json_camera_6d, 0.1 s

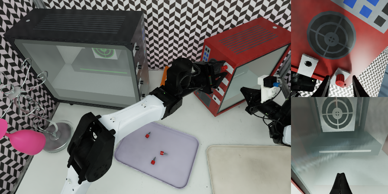R 386 -27 720, -45 -60 66, 89 -39 25, 0. L 256 -95 611, 88 -40 23, -29 -87 -40, 38. Camera 725, -8 -62 -78
{"right": {"position": [0.386, -0.027, 0.720], "rotation": [-0.109, -0.699, -0.707, 0.886, -0.391, 0.250], "gripper": 0.000}, "left": {"position": [0.256, -0.095, 0.611], "rotation": [-0.365, -0.288, 0.886, -0.289, -0.869, -0.401], "gripper": 0.038}}

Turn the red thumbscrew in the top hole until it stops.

{"right": {"position": [0.386, -0.027, 0.720], "rotation": [-0.108, -0.699, -0.707, 0.887, -0.389, 0.249], "gripper": 0.000}, "left": {"position": [0.256, -0.095, 0.611], "rotation": [-0.365, -0.288, 0.886, -0.290, -0.869, -0.402], "gripper": 0.035}}
